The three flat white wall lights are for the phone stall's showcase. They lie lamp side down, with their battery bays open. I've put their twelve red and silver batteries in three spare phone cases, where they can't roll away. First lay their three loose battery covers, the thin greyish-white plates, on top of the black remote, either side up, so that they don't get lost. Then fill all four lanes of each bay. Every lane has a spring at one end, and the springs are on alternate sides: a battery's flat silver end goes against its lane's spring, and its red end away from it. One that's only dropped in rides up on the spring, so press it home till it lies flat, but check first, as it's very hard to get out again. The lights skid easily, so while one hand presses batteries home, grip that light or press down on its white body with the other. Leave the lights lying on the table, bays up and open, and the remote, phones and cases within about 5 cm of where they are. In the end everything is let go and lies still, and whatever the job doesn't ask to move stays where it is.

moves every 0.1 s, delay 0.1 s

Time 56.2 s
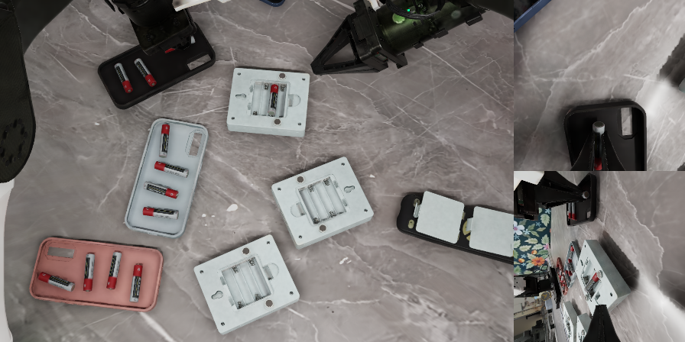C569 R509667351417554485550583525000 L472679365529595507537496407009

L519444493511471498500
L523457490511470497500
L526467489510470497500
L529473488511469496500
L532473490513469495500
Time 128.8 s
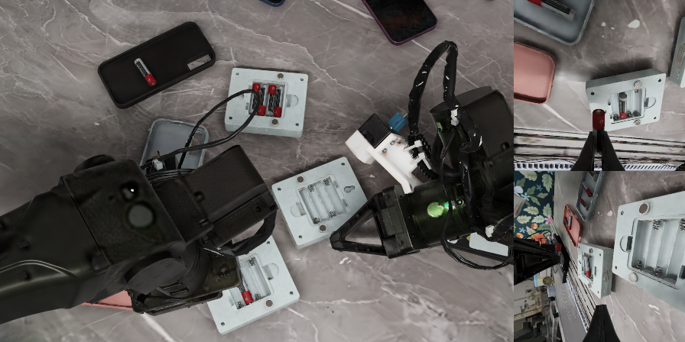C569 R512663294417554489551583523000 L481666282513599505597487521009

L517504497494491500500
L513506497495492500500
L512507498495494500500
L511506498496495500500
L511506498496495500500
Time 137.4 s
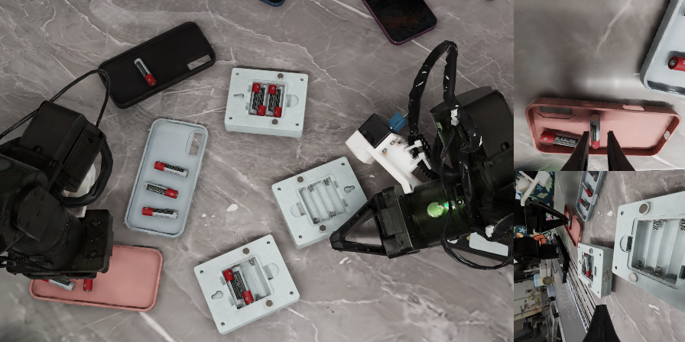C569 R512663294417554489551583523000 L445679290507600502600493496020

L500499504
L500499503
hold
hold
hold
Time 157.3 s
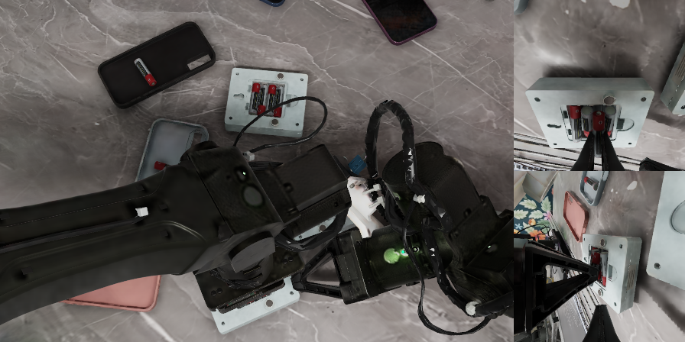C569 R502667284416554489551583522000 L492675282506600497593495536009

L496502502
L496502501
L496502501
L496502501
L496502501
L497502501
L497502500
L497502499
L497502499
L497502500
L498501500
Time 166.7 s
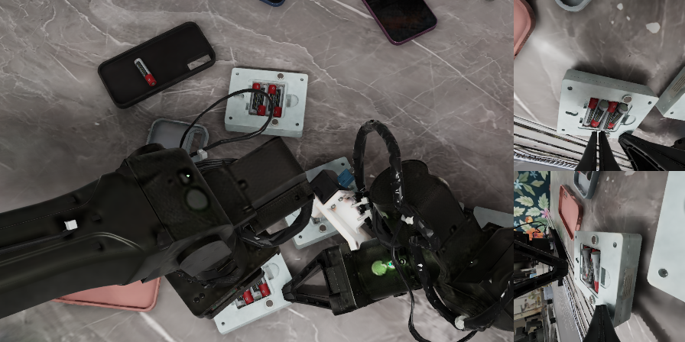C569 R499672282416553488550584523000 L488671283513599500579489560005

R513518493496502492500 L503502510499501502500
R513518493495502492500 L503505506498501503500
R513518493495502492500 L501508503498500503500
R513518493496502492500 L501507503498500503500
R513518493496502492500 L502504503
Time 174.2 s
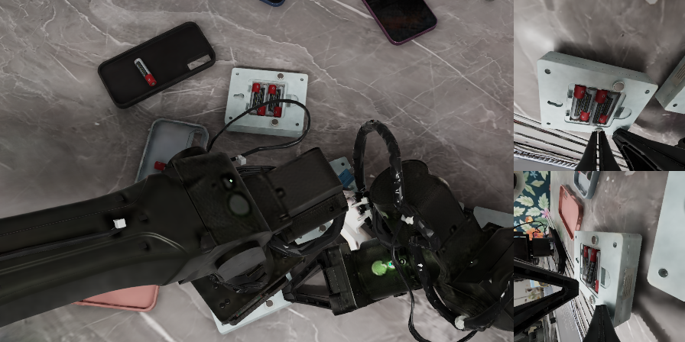C569 R499672282416553488550584523000 L494673280511599497581493558005

R513518493496502492500 L500504501500499501500
R513518493496502491500 L500502501
R513518493496502491500 L500502501
R513518493496502492500
R513518493496502492500
R513518493496502491500
R513518493496502491500
R513518493495502491500
R513518493496502492500
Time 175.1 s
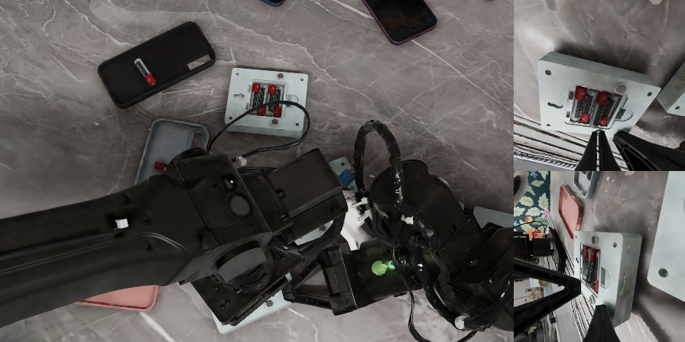C569 R499672282416553488550584523000 L494673280510599497580493559005

R513518493496502492500
R513518493496502491500
R513518493495502491500
R513518493496502491500 L498508500498500503500
R513518493496502492500 L495517499497500506500
R513518493496502492500 L492521498496500508500
R513518493496502491500 L491519499497499508500
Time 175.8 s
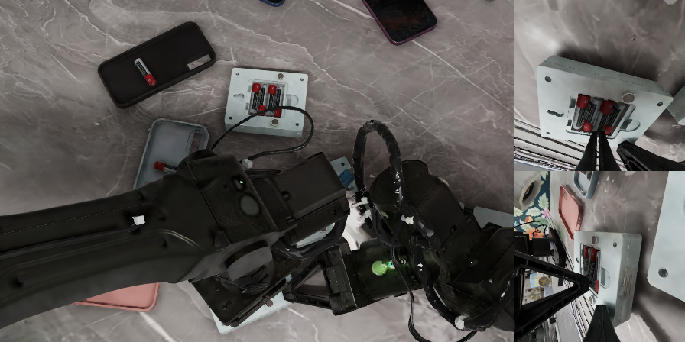C569 R499672282416553488550584523000 L493677280507600495580498559005

R513518493496502491500 L487517498497499508500
R513518493496502491500 L484521496497500510500
R513518493496502491500 L484521496497500509500
R513518493496502492500 L483522496497500509500
R513517493496502492500 L492509498499500503500
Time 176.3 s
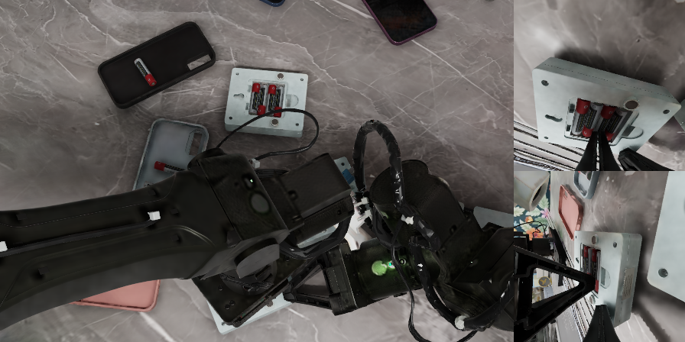C569 R499672282416553488550584523000 L493677280505600494580500559005

R513517493496502492500 L500496500501501498500
R513517493495502492500 L503485502504501494500
R513517493496502492500 L506474503506501490500
R513517493496502492500 L502475505505500492500
R513517493496502492500 L498479507503500495500
R513517493495502492500 L493489507500500500500
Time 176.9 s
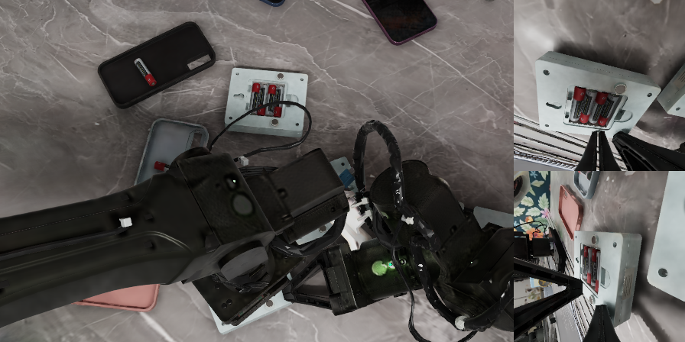C569 R499672282416553488550584523000 L494673280511599497580493559005

R513517493495502492500 L490493506499500503500
R513517493495502492500 L490493507
R513518493496502492500 L492492507499501502500
R513517493495502492500 L493493507
R513517493495502492500 L496493505
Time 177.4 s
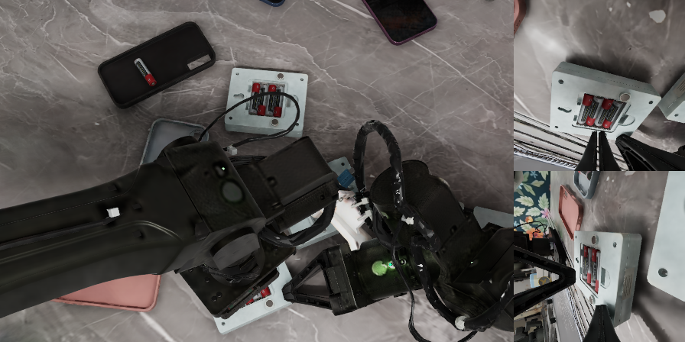C569 R499672282416553488550584523000 L491672282508600496579496561005

R513517493495502491500 L498494503
R513517493495502491500 L500494503
R513517493496502492500 L500494503
R512517494496502492500 L500494503
R513517494496502492500 L500495503
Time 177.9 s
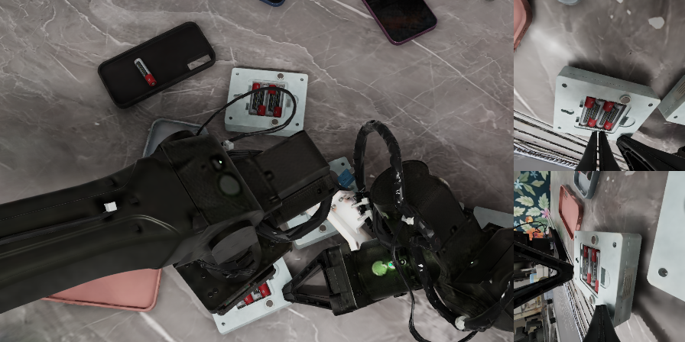C569 R499672282416553488550584523000 L490672283508600495580497560005

R513517493495502491500 L500496502
R513517493495502491500 L500497501
R513517493496502492500 L501498500
R512517494496502492500
R513517494496502492500
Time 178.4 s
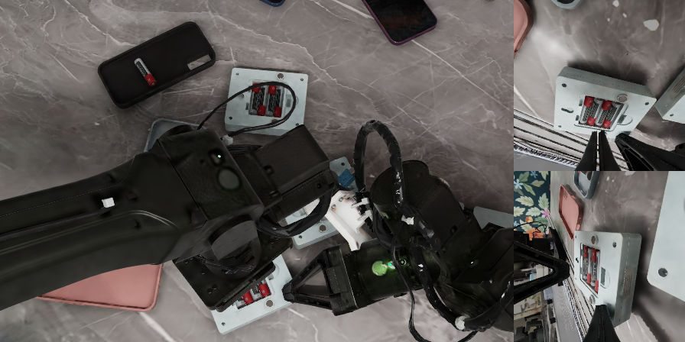C569 R499672282416553488550584523000 L490671283508600495580497560005

R507505497498501496500 L492491509501495501500
R500493500500500500500 L484484518501490501500
R505483501 L475485528502486501516
R510475504 L470489531503485501516
R511468506 L469495528502487502510
R513468518502497503500 L469500527502488502500
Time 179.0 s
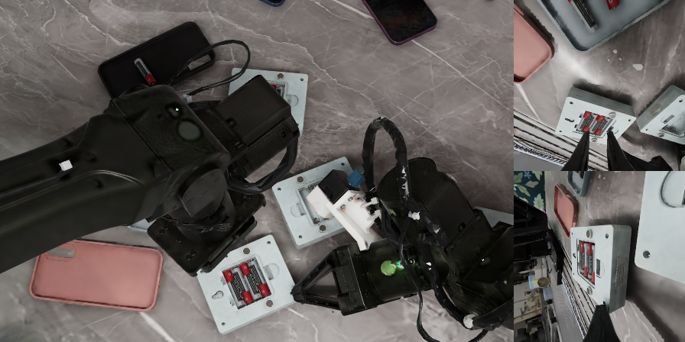C569 R503671282418556489554582520000 L483667292508600498570496571019

R515472526502494504500 L469501527502488501500
R518477529502491504500 L470502527502488501500
R520482526501489505500 L471503526502489501500
R520486522500487506500 L473505525502489501500
R521487522500487507500 L474507526502489501500
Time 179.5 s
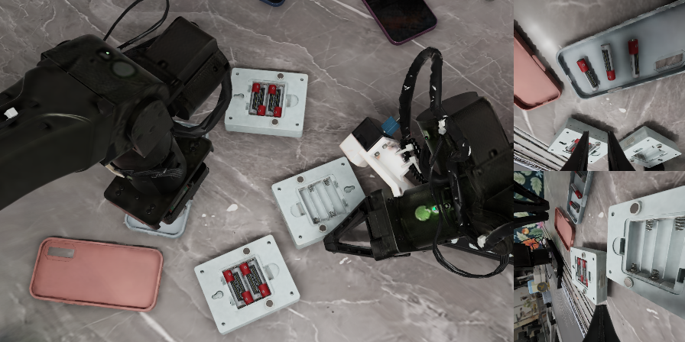C569 R512666296420559491557580520000 L471667304507600501555496583020

R520486523501486508500 L479514523503489501500
R519484524502487509500 L485522519502490501500
R519484525502488509500 L489528515502491501500
R517484522502489509500 L491531509500491501500
R514484518501490509500 L493528506500492501500
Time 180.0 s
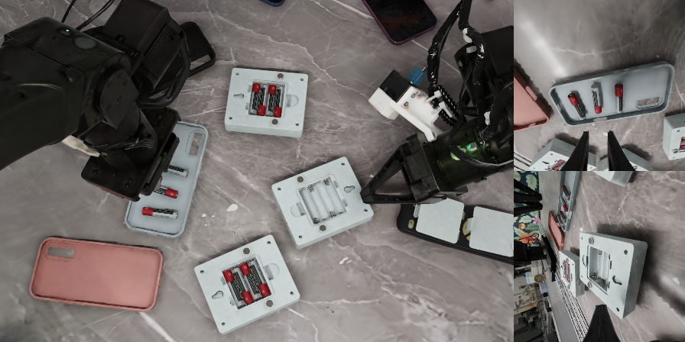C569 R523667309422560484556579524000 L463671312506600504544493590020

R510483513501492509500 L496524505501493500500
R507483510500493508500 L497521504501494500500
R504483507500495508500 L497518502501495501500
R502484507500497508500 L497514501500496501500
R501485506499498507500 L497512499499497501500
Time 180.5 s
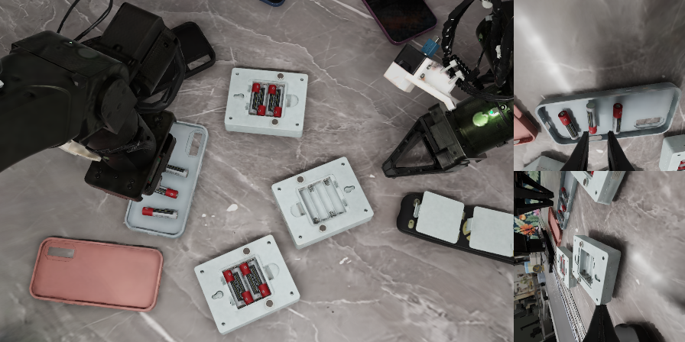C569 R529667316422559478552580530000 L462676315507600506538492592020

R501486507499499507500 L497511498499497501500
R500486509500499507500 L497511497498498501500
R500487509500499506500 L497511496498498501500
R500487509500500506500 L497511495498498502500
R500487508500500506500 L497509496
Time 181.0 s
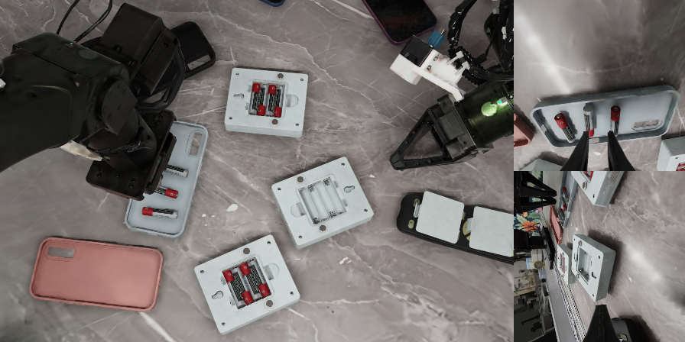C569 R531666318422558476550581531000 L462677315507600506537492593020

R499488505499501505500 L498505498
R497488503499501505500
R496488502499501505500
R495488503500501505500
R495488503500501505500
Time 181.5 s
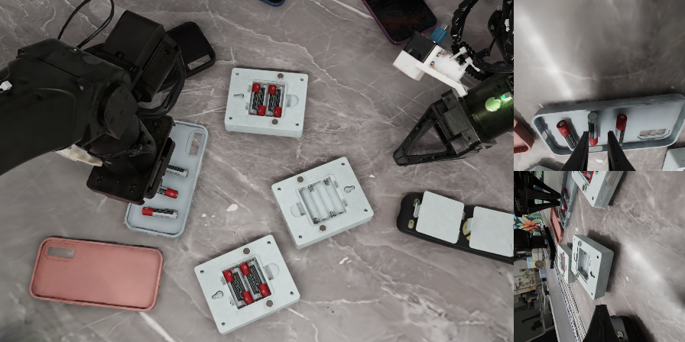C569 R532666319422557475549581531000 L461679314505600506535493593020

R496489503500501505500
R496491503500501504500
R497493502500501503500
R498496501
R499498500
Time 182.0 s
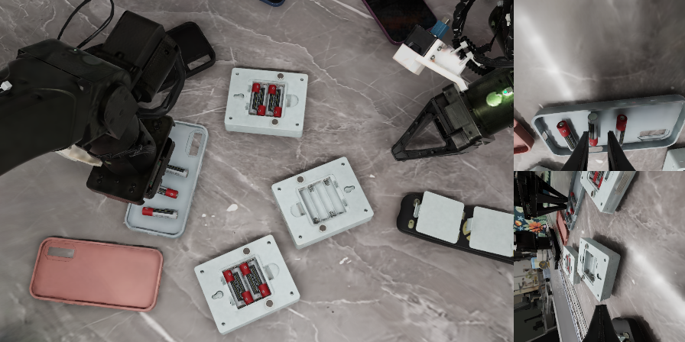C569 R531664319420555475547583531000 L461679314505600506535493593020

hold
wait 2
L499505498498500501500
L498511496496500502500
L497515494494500502500
L497516493494500503500
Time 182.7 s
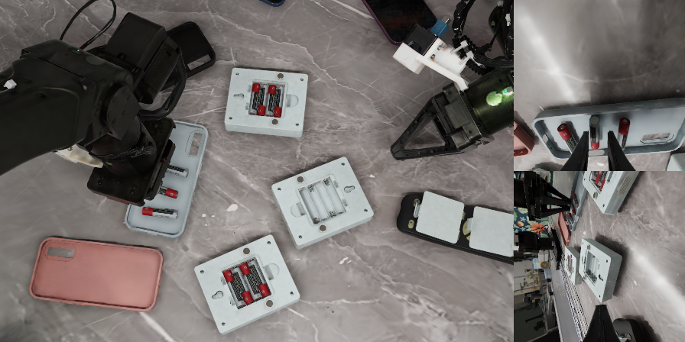C569 R530663319419554476546583531000 L461681314504600503535495593020

L498513495495500502500
L498511497496500502500
L498510497496500502486
L498509497496500502486
L498509494496500502494
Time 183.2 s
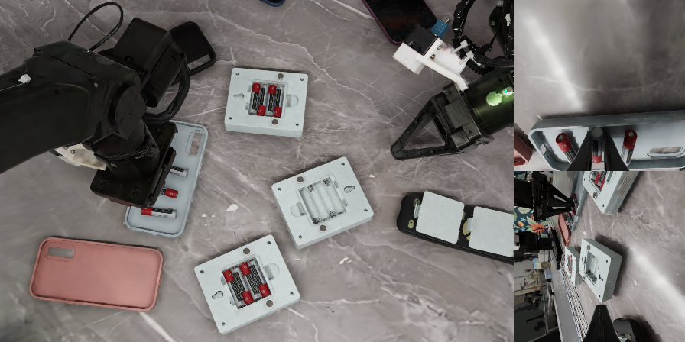C569 R530663319419554476546583530000 L461683313503600501536498593011

L497509492495500502500
L497509492495500502500
L496509492495500502500
L499494496501501499500
L502479501506501496500
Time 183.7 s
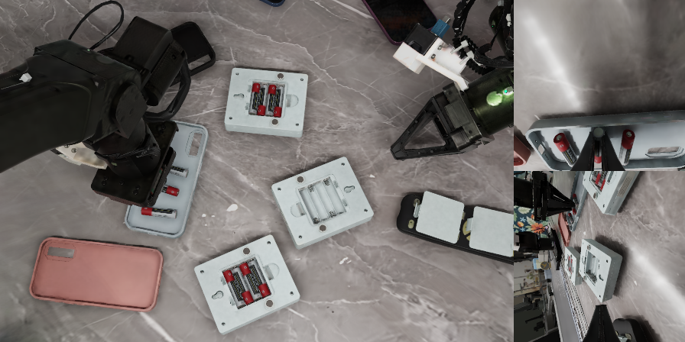C569 R530663319419554476546583531000 L461683314503600501536498593009

L507460497508508498500
L512441496509516499500
L525441497509522501500
L535449498509525503500
L540470498506523504500
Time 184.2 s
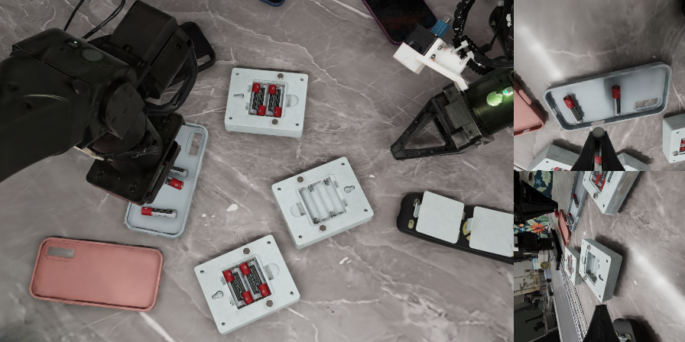C569 R530663319419554476546583531000 L466669313505599510548489587009

L540484497505520505500
L540493501504517505500
L541497503504516505500
L543496506505516505500
L545494507506516504500
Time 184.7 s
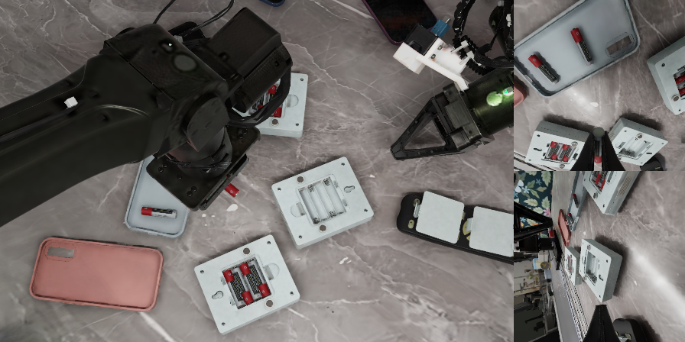C569 R530663319419554476546583531000 L484665311502599513570489571009

L545493507506516504500
L544494506506516504500
L543494505506516504500
L528495504504512504500
L525498504504512504500
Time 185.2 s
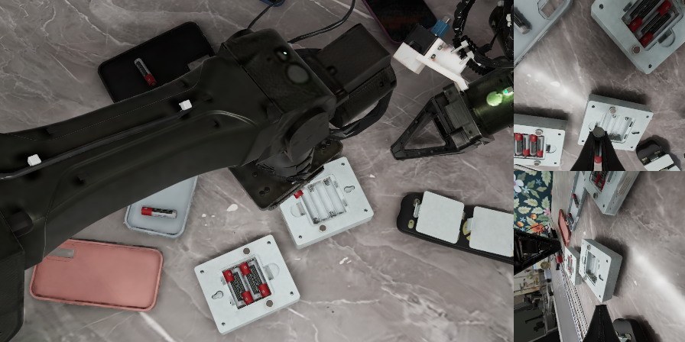C569 R530663319419554476546583531000 L502665312501598518583489554009

L522500504504511504500
L524501506504511504500
L523501504504511503500
L518499504503509502500
L512499504503507501500
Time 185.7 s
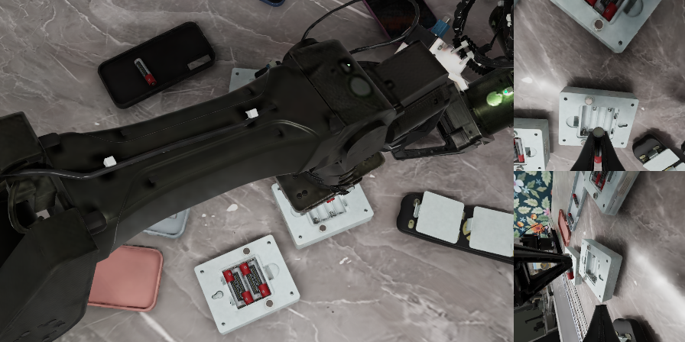C569 R530663319419554476546583531000 L511667312499598520590492543009

L510500505503506501500
L509502505503506501500
L511503505503506501500
L512503505503506500500
L513502506504506499500
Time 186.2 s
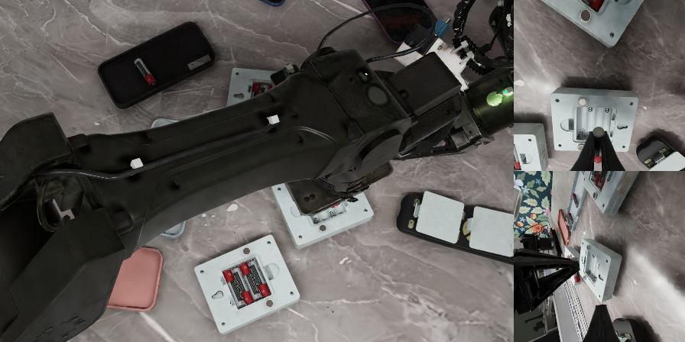C569 R531663319419554476546583531000 L513670311497598520592495538009

L513500506504505499500
L511498507504504499500
L510497507503503499500
L509495507503502498500
L508494506503502498500
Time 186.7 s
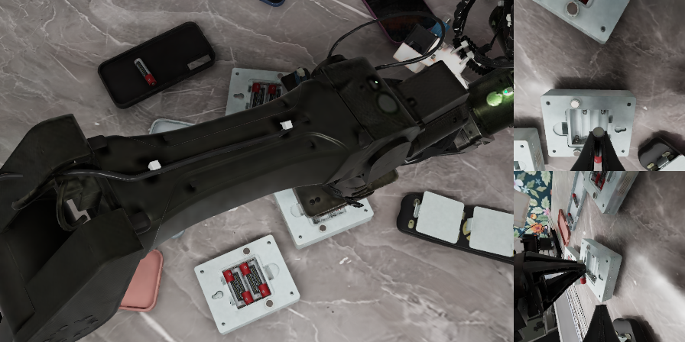C569 R531663319419554476547583531000 L514672311497598521594495535009

L507494506503502498500
L507494506503502498500
L507495505503501498500
L505497504
L502499501
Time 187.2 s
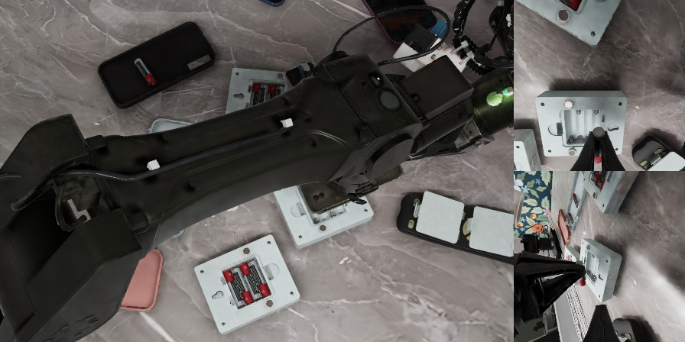C569 R531663319419554476547583531000 L516671313499597523594493534009

hold
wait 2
L499505499499500501500
L498508498499500502500
L497511498498500503500
L497511498498500503500
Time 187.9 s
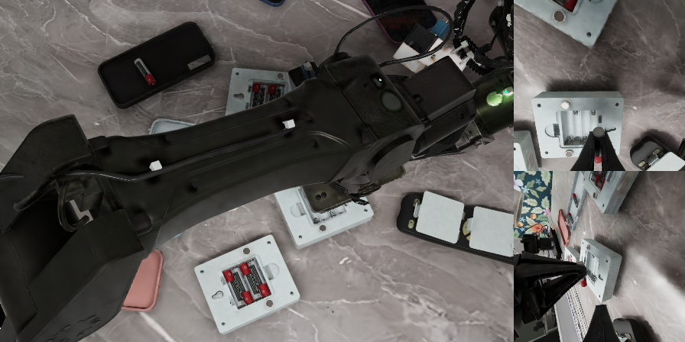C569 R531663319419554476547583531000 L516671313499597524594493533009

L496510498498500503500
L497509498498500502500
L497507498
L497507498
L497507498499500502500
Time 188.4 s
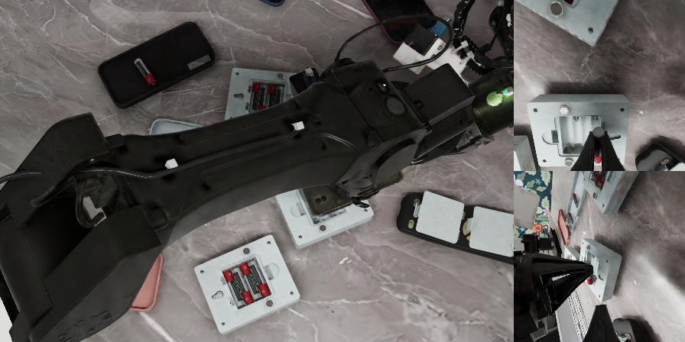C569 R531663319419554476547583531000 L516674313497597523594495533009

L496507498
L496507497498500503500
L496505497
L497503497
L497503497
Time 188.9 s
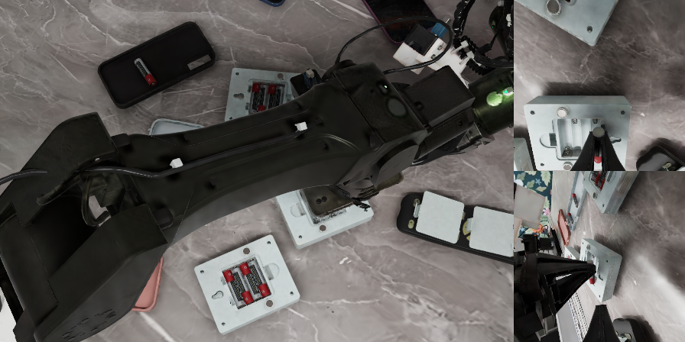C569 R531663319419554476547583531000 L516675313496597523594496533009

L496503498
L497503498
L497503498
L497503498
L497503498
L497502498
hold
L500498500
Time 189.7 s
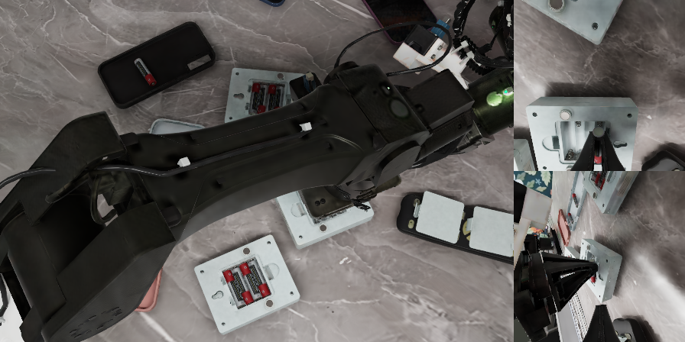C569 R531663319419554476547583531000 L515676312494597521594499533009

L500498500
L500498500
L500498500
L500498500
L500498500
L501497500
L501497500
L501497500
L501498500
L500498500
L501498500
L501498500
L501498500
L501498500
L501498500500500499506
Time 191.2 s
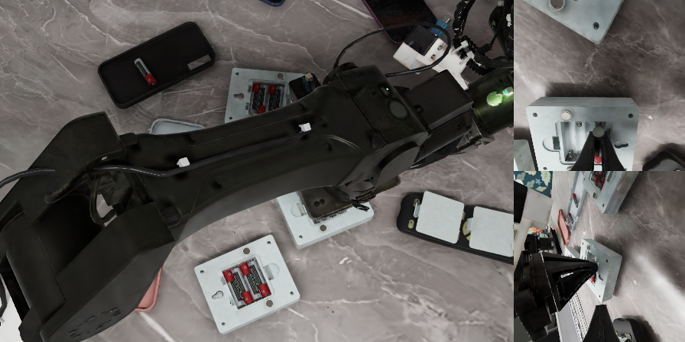C569 R531663319419554476547583531000 L515677312494597521594499533009

L501498500500500499506
L500498500
L501498500
L501498500
L501498501
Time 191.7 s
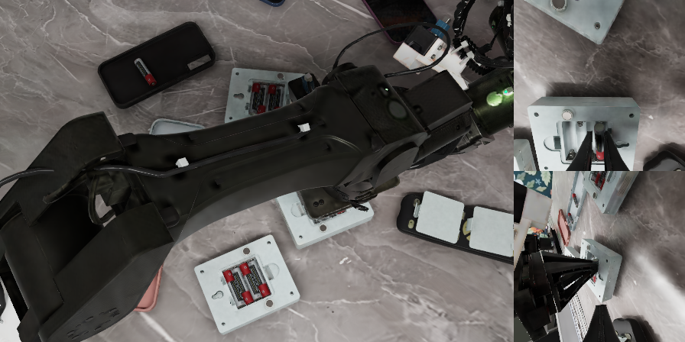C569 R531663319419554476547583531000 L515676312494597521594499533013

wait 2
L499484503502499497500
L498469506503499494500
L486467513502498494507
L473473520500497496507
L461485524497496500500
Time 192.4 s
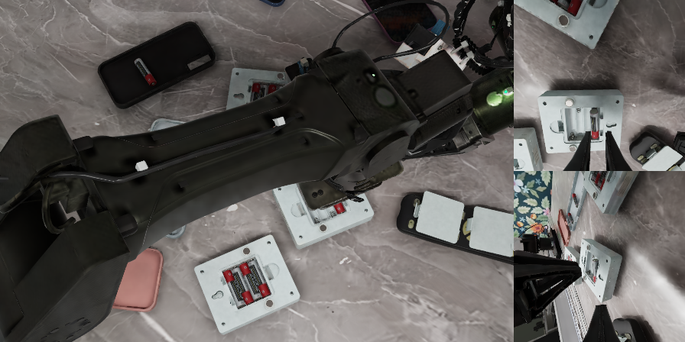C569 R531663319419554476547583531000 L515667314501597524594490534018

L469498517496498503500
L471504514496499503500
L470505515496500502500
L465504519496500500500
L472501520
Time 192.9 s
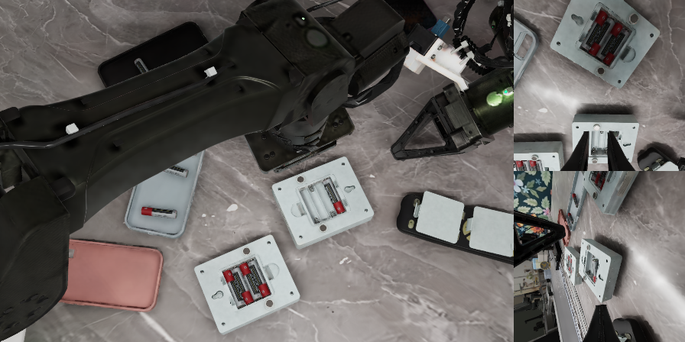C569 R531663319419554476547583531000 L502665322499598521592493538020

L473501522498499499500
L474501522498500499500
L469503523497500499500
L474503519
L473503520498499500500
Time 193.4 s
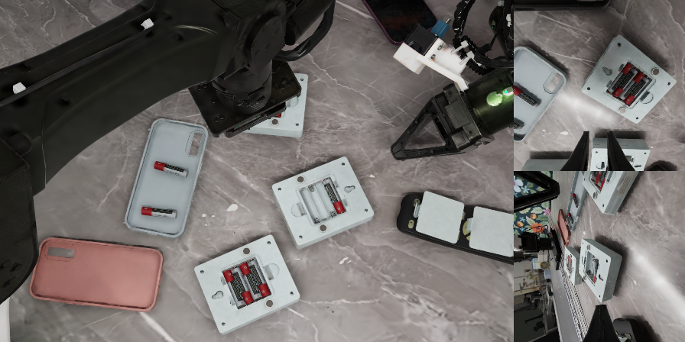C569 R531663319419554476547583531000 L489665331499598518590493542020

L473502520498500499500
L469502524497500499500
L474502521
L474502523498499499500
L475503523497500499500
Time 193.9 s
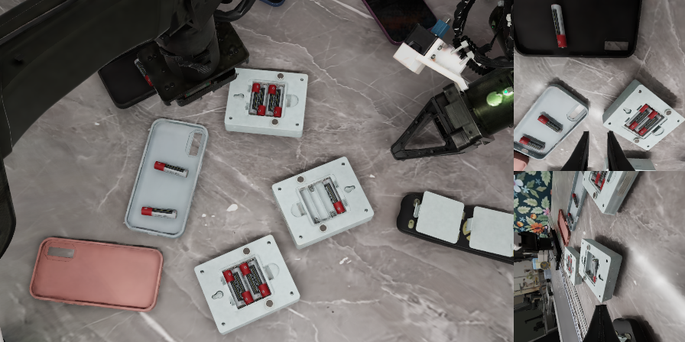C569 R531663319419554476547583531000 L477665340500599516589493546020

L471504527496500499500
L476508522496499500500
L474515520495499501500
L473518519493500501500
L470517523493500501500
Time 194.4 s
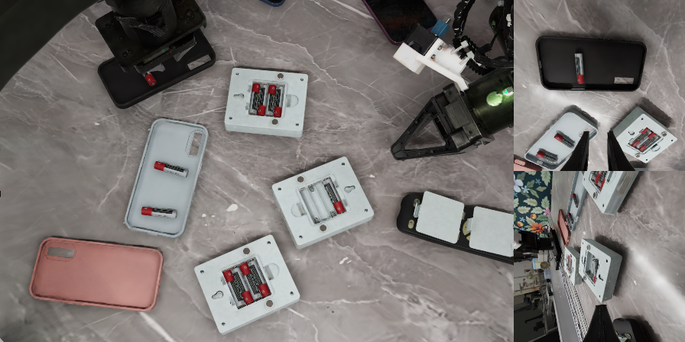C569 R531663319419554476547583531000 L466663349502599516587491548020

L472524523494499500500
L477530516494499501500
L486533509494500500500
L492532509495500500500
L496529508496500500500
